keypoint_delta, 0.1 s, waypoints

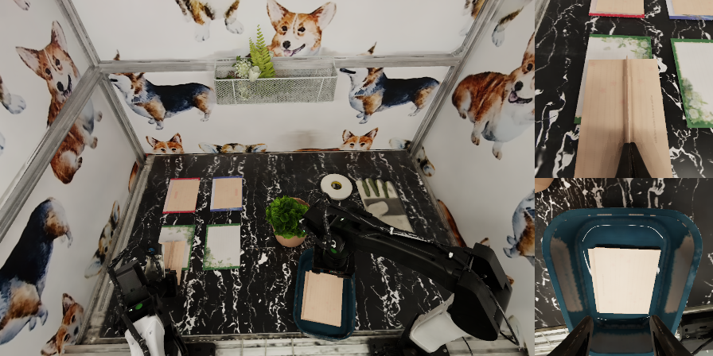R 164 774 308, 0 100 -1, 99 0 -17, 54. L -301 829 329, -2 70 72, 100 -3 6, 2. Camera 894, 0 77 64, 100 1 0

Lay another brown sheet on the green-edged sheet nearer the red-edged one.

R499500500502501501502500500 L487506505494489510502487510
